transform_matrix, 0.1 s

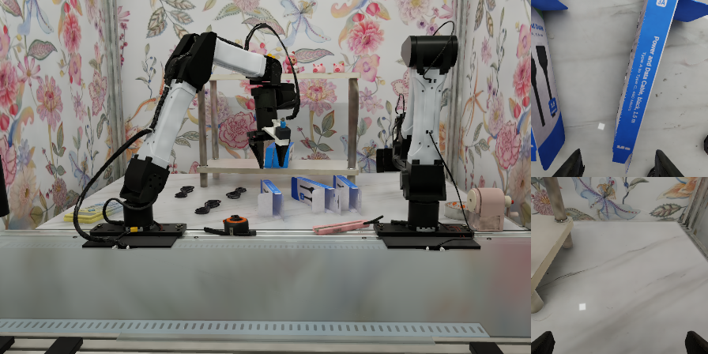R 375 -333 94, 95 -7 -31, -6 -100 3, 93. L 272 24 115, -13 -9 -99, -41 91 -3, 52. Camera -1071 -17 333, 98 4 -19, 4 -100 -1
right matrix: 0.314 -0.064 0.947 0.375 0.008 -0.997 -0.071 -0.333 0.949 0.030 -0.312 0.094; gripper: 0.093
left matrix: -0.901 -0.412 -0.134 0.272 -0.403 0.911 -0.088 0.024 0.159 -0.025 -0.987 0.115; gripper: 0.052

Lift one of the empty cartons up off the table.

left matrix: -0.896 -0.398 -0.196 0.259 -0.391 0.917 -0.075 0.028 0.210 0.009 -0.978 0.118
